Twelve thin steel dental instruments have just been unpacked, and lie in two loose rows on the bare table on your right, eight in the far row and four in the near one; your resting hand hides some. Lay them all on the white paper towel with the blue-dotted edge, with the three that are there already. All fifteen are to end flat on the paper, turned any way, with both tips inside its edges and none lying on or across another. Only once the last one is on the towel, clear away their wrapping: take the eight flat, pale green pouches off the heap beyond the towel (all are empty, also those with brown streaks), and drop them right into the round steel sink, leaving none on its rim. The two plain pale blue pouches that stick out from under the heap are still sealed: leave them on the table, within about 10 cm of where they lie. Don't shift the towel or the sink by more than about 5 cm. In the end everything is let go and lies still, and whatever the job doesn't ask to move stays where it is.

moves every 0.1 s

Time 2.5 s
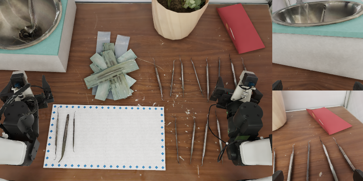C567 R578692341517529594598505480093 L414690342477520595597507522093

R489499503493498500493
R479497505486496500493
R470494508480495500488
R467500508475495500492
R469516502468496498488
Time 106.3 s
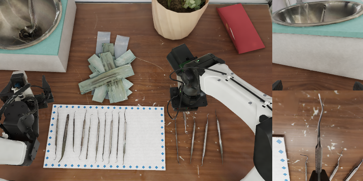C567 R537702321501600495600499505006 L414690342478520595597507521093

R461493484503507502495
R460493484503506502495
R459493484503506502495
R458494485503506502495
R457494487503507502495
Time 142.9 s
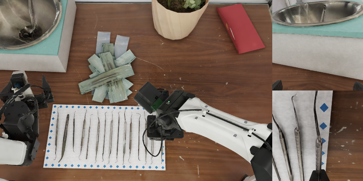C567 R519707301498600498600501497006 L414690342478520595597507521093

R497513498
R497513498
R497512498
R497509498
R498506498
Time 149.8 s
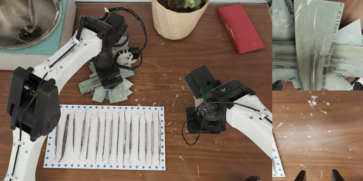C567 R545695302499600498600501496035 L476705349499600499543500410093

L498510508
L499512507
L499512507
L499509506
L498512505
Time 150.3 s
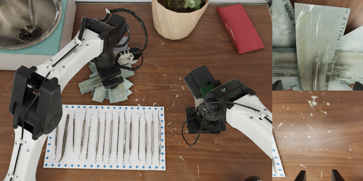C567 R545695303499600498600501496035 L477707350500600500542500409093

L497514503
L496516501
L496517501
L496517501
L496516502
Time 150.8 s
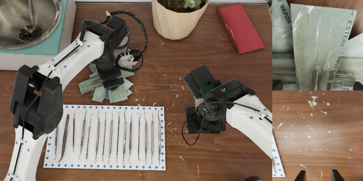C567 R545695303499600498600501496035 L477710351500600500542500409093

L496514501
L496512501
L496512501
L496512501
L496512501
L496511501
L495511500
L495511500
L495511500499498501460
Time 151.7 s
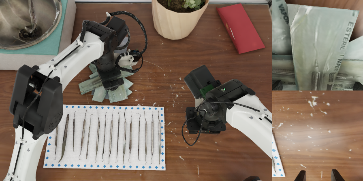C567 R545695303499600498600501496035 L477711351500600501542501409084

L495511500499498501460
L496511497498499501460
L496512495497499501460
L496511493497499501460
L496511493497499501460
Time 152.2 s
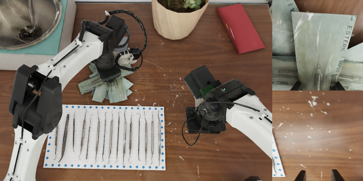C567 R545695303499600498600501496035 L477711353501600504543503410043

L496511493497499501460
L496511493496499501460
L496511493496499502490
L496511493496499502490
L496511493496499502490
L496511493496499502490
L496511493496499502490
L496511493496499502490
L496511493496499501490
L496511494496499502490
L496498493496499502490
L496485493496499502490
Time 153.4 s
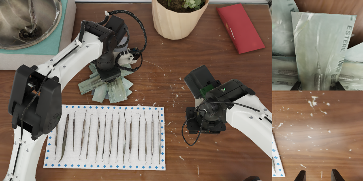C567 R545695303499600498600501496035 L477710352500600503543503410043

L496472493498502502490
L497460496501504502490
L498451499506509502490
L498443500510512503490
L497435501513515504490
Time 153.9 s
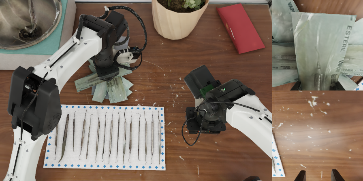C567 R545695303499600498600501496035 L476704351498600501538502407043

L499428502515516503490
L498426504516517503490
L495429504516516504490
L490433507516517505490
L487435509517518505490
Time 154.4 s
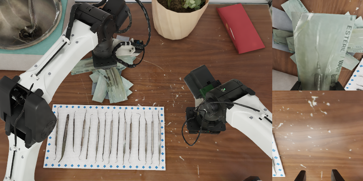C567 R545695303499600498600501496035 L476684353497599517516517403043

L481439516518517504490
L477442521519515502490
L472450529519511499490
L468456537519507497490
L468465540518505496490
